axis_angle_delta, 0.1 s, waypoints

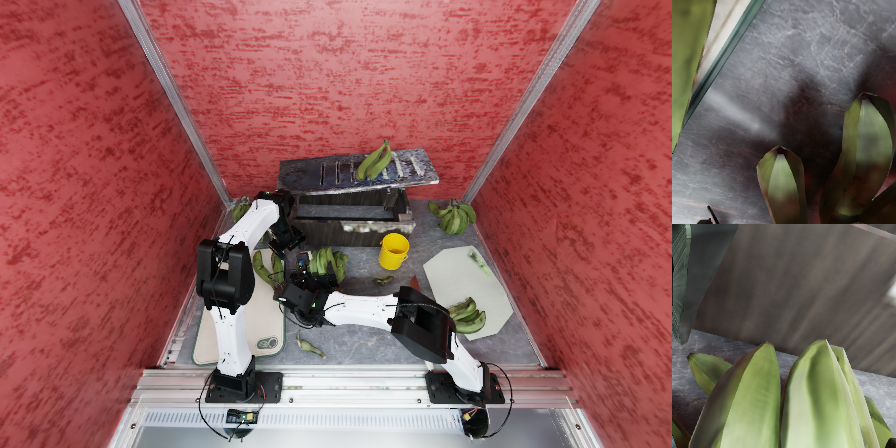R 326 117 111, 94 -8 -33, 2 -96 28, 87. L 376 202 104, -9 -19 -98, 70 -71 7, 54. Camera -51 59 797, 63 -1 -77, 0 -100 1

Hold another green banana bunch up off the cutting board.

right position: 0.5 -0.1 0.0; rotation: 0.57 -0.63 0.53 0.7; gripper: 6.6
left position: -0.1 0.0 0.0; rotation: -0.24 0.96 -0.15 0.1; gripper: 5.4
